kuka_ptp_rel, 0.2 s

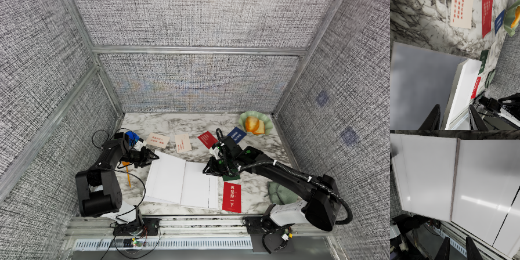R joints 44 79 61 -41 -25 50, 195 -19 161, 5 63 -77, 3 -77 -63, 19. L joints 14 87 58 -57 49 -5, 281 240 128, 21 -73 -65, 19 -62 76, 33. Camera -141 52 868, 64 -2 -77, -2 -100 2

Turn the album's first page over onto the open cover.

R: PTP_REL {A1 -3.05, A2 1.35, A3 0.93, A4 -3.04, A5 -0.35, A6 -5.70}
R: GRIP(23.8)
L: PTP_REL {A1 4.45, A2 6.47, A3 -1.26, A4 0.08, A5 4.17, A6 8.94}
L: GRIP(32.3)
